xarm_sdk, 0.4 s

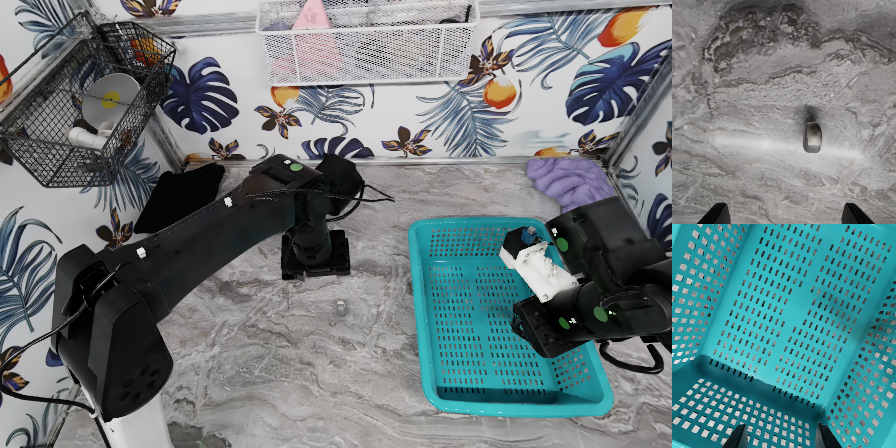R 227 -210 189, 30 15 -94, 43 -90 0, 36. L 328 101 135, 9 2 -100, 13 -99 -1, 58. Camera 0 -4 692, 61 12 -78, 8 -99 -9
right.set_servo_cartesian([227.1, -210.3, 188.7, -179.8, -19.6, 25.7])
right.set_gripper_position(332)
left.set_servo_cartesian([327.6, 101.3, 134.9, -179.6, -5.3, 7.3])
left.set_gripper_position(532)

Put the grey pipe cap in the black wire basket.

right.set_servo_cartesian([227.4, -210.1, 188.8, -179.9, -19.6, 25.7])
right.set_gripper_position(334)
left.set_servo_cartesian([320.3, 72.1, 85.2, -180.1, 0.5, 7.6])
left.set_gripper_position(533)
